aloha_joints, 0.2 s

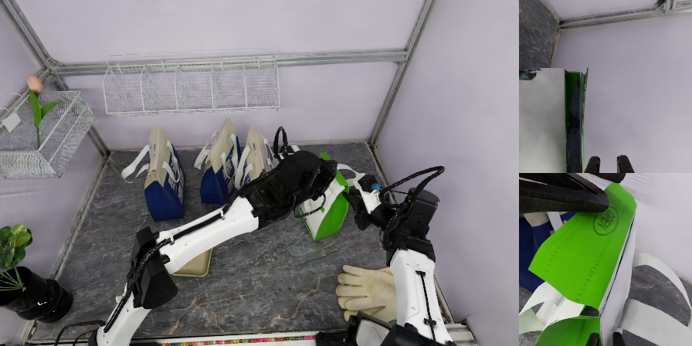R joints -26 61 38 -5 -55 -35, 323 -316 227, 83 49 -27, 55 -81 19, 8. L joints -62 131 129 -13 -15 -86, 359 -263 303, 66 -70 -26, 9 -28 96, 14. Camera -88 -67 824, 64 -1 -77, -4 -100 -2
[-1.075, 2.280, 2.254, -0.229, -0.256, -1.497, 0.15, -0.462, 1.059, 0.664, -0.088, -0.954, -0.612, 0.08]

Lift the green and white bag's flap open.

[-1.078, 2.322, 2.282, -0.255, -0.250, -1.494, 0.14, -0.462, 1.059, 0.664, -0.088, -0.954, -0.612, 0.07]
